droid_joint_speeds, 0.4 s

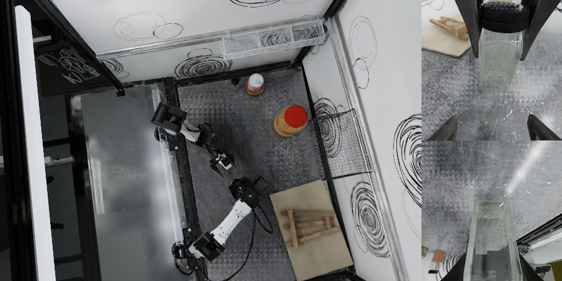R joints 35 108 95 -69 -24 104, 265 -23 136, -16 38 -91, -93 -38 1, 44. L joints -35 85 18 48 33 9, 241 45 90, 38 -86 -34, -91 -42 5, 74. Camera 139 -16 1537, 3 15 -99, 98 -18 0

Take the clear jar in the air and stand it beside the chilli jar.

[0.00, 0.00, 0.00, 0.00, 0.00, 0.00, 1.00, 0.00, -0.01, 0.00, -0.03, 0.00, 0.01, 0.18]
